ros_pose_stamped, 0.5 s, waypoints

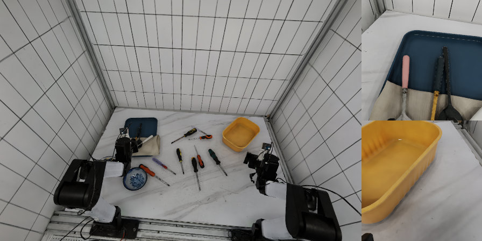R 371 -367 86, 88 -18 -45, -20 -98 0, 92. L 403 340 95, 88 24 -41, 27 -96 2, 43. Camera -107 21 857, 67 4 -74, 8 -100 2
right_pose: {position: {x: 0.3711, y: -0.3672, z: 0.0862}, orientation: {x: 0.846, y: -0.087, z: 0.524, w: 0.053}}
right_gripper: {position: 0.0918}
left_pose: {position: {x: 0.4025, y: 0.3403, z: 0.0953}, orientation: {x: -0.830, y: -0.123, z: -0.540, w: 0.065}}
left_gripper: {position: 0.0430}

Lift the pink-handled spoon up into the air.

left_pose: {position: {x: 0.4359, y: 0.3646, z: 0.1021}, orientation: {x: -0.923, y: -0.151, z: -0.352, w: 0.044}}
left_gripper: {position: 0.0258}
